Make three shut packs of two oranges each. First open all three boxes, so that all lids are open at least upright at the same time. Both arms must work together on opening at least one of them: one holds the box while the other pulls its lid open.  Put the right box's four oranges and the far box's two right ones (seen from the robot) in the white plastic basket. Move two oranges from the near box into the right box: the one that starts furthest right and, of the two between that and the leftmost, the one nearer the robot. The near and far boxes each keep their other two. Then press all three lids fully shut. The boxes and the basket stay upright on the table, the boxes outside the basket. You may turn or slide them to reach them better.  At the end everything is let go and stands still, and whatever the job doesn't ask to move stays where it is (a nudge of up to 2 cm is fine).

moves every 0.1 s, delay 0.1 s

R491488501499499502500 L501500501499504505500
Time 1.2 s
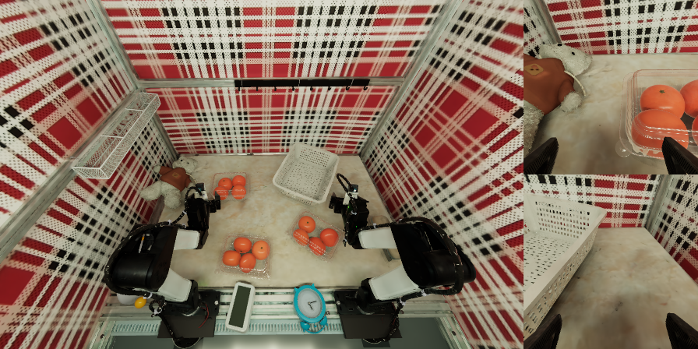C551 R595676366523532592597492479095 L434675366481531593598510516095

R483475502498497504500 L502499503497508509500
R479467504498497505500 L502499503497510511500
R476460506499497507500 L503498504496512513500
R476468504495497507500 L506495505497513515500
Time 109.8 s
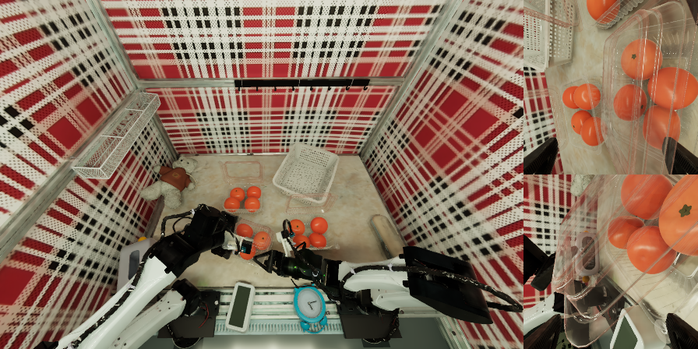C551 R497673295409534525537593508095 L478660316546575548479562424095

R505507501 L508475520
R506505500 L509477523498503500500
R506503500 L508482523497503501500
R506502500 L508484521498503500500
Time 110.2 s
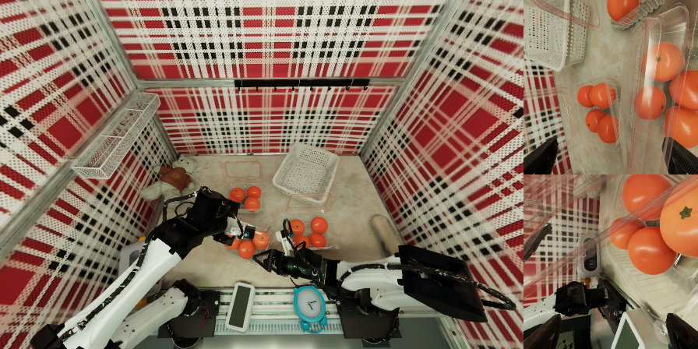C551 R497673295409534525536593508095 L481651324545575548479561424095

R506503499 L509488520498503500500
R506502499 L507494516497503501500
R506503499 L506496514497503501500
R505503499 L505498511498503501500
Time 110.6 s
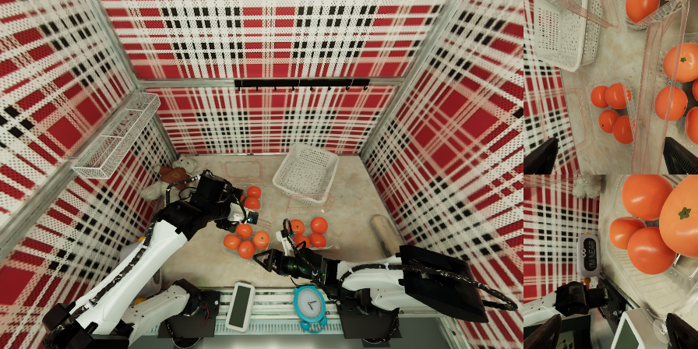C551 R497673295409534525537593508095 L483645333545575548479561424095

R505503499 L504500508498503500500
R505503499 L504501507498503500500
R505504500 L504502507498503500500
R503503500 L504503507498503500500
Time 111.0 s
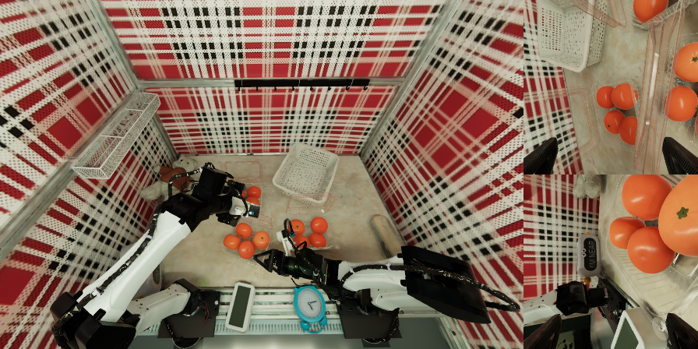C551 R498673295409534525537593508095 L484644335546575548479561424095

R502502500 L504503507498502500500
L504502507498502500500
L504502505498502500500
L503503503498502500500
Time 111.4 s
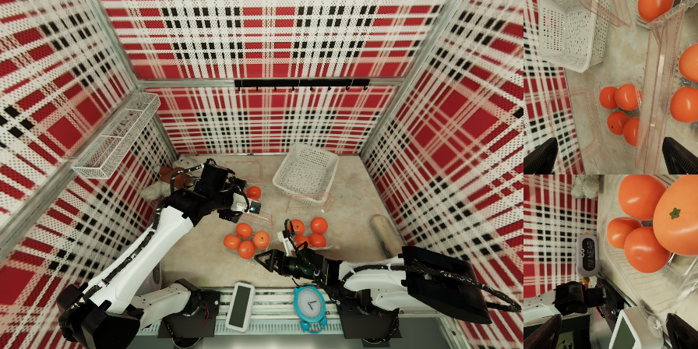C551 R498674295410535525537592507095 L485643338546575548479561424095

L502505500498502500500
L501506499498502500500
L501506499497502500500
L501506499497502500500
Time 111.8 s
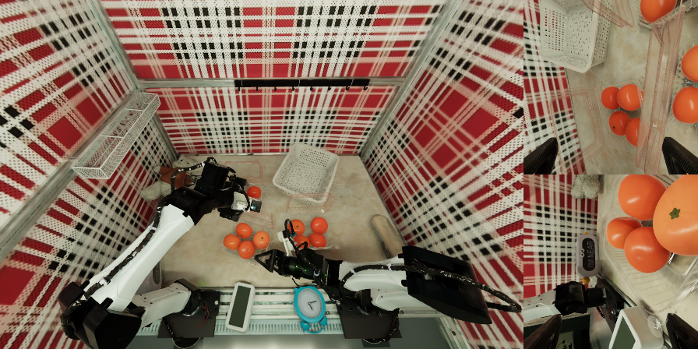C551 R498674295410534525537592508095 L485642339546575548479561424095

L501506499498502501500
L501503499
hold
hold
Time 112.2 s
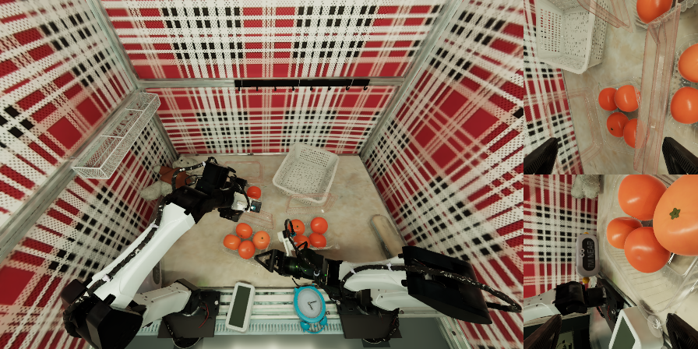C551 R498674295410534525537592508095 L485644339546576546477560423095

hold
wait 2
R504498499
R507497497
R509496497
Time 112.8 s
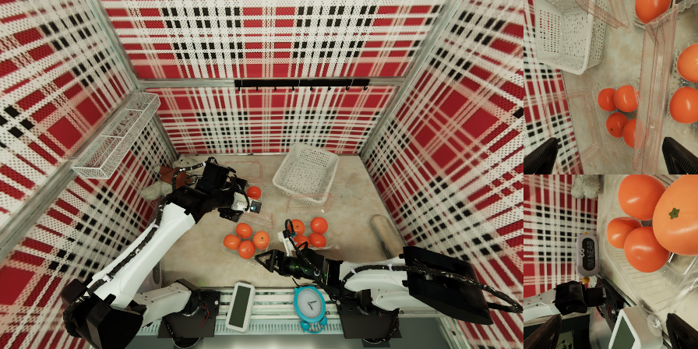C551 R499674295410534525537592508095 L485644338546576545477560423095

R508497497
R508499497
R508500497
R508500497
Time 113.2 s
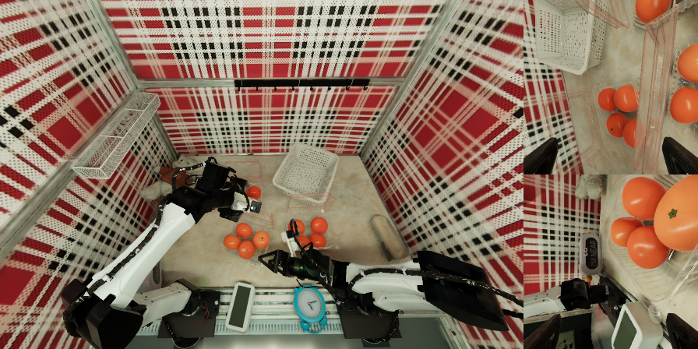C551 R502671294409533525536593508095 L485644338546576545477560423095

R506502498
R503503498
R501505499
R501504500
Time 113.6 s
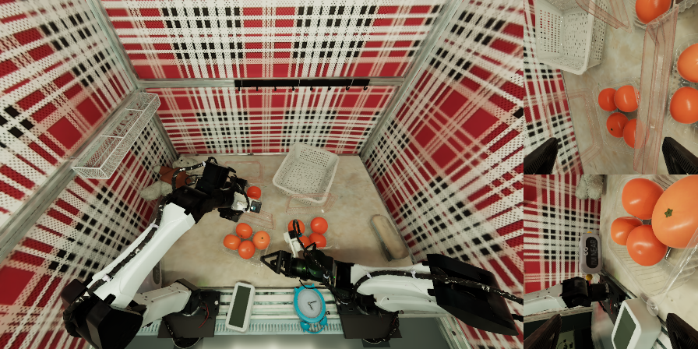C551 R503671293409534525537593508095 L485644338546576545477560423095

R500502500
R500502500
hold
hold
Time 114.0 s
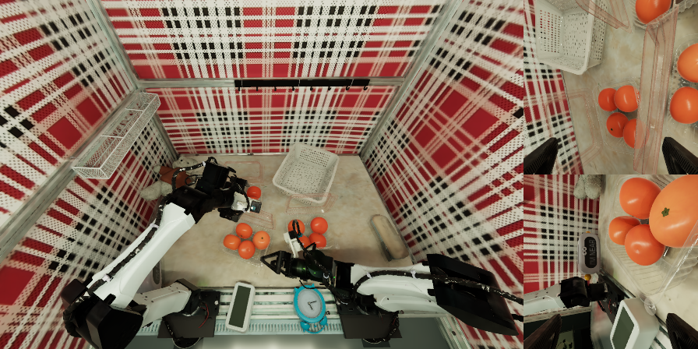C551 R504671293410534525537593508095 L485644338546576545477560423095

hold
L502499506
L504499510
L504499511
L503500510
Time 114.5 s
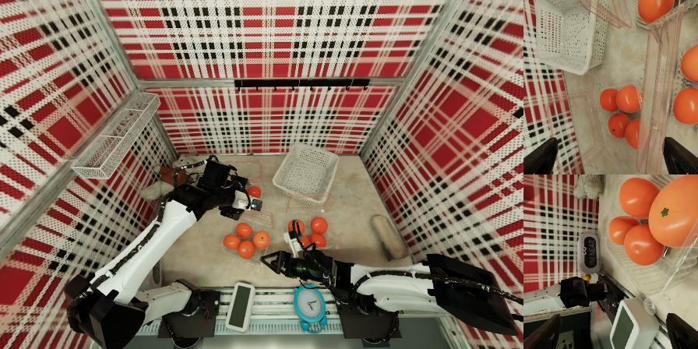C551 R504671293410534525537592508095 L486644341546577545477559423095

L503498509
L503497510
L502497509
L502498509
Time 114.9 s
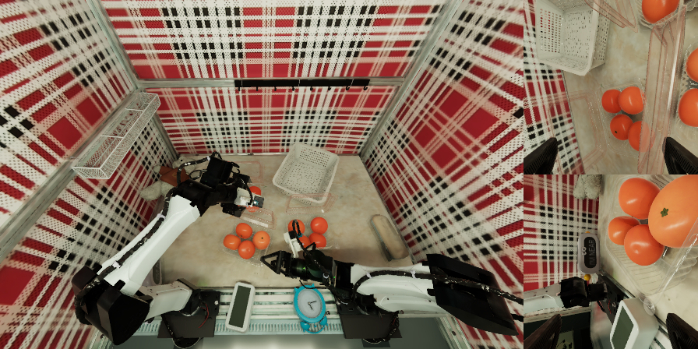C551 R504671293410534525537592508095 L487644343546577544477559422095

L502498509
L501499508
L500499506
L499499504
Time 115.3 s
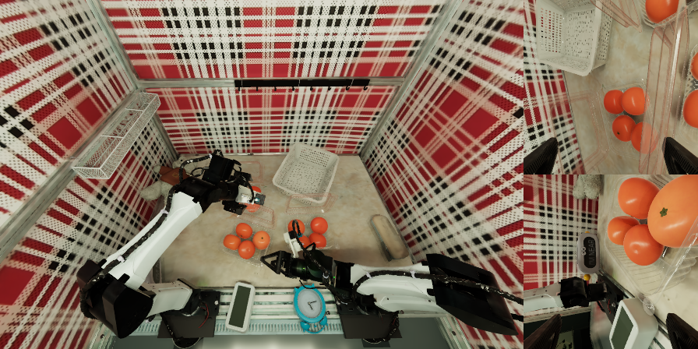C551 R504672293410535525538592508095 L488644344546577544477558422095

L499498503
L500498503
L500498503
L501498502
hold
